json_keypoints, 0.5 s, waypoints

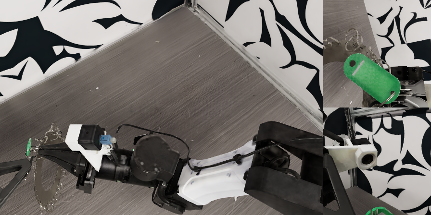R 427 26 234, 67 71 21, 73 -68 0, 3. L 428 76 228, 15 -95 -27, -26 -30 92, 17. Camera 136 -4 753, 41 -30 -86, -59 -81 0
{"right": {"points": [346.9, -59.0, 208.6, 418.7, 34.4, 234.1, 435.6, 18.6, 234.0]}, "left": {"points": [409.7, 190.0, 260.0, 423.1, 70.4, 244.5, 432.8, 81.5, 210.8]}}

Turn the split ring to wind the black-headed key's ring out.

{"right": {"points": [346.9, -59.1, 208.9, 420.9, 32.5, 233.9, 435.3, 18.6, 233.8]}, "left": {"points": [409.0, 188.2, 261.4, 421.9, 69.3, 243.3, 429.8, 78.0, 216.2]}}
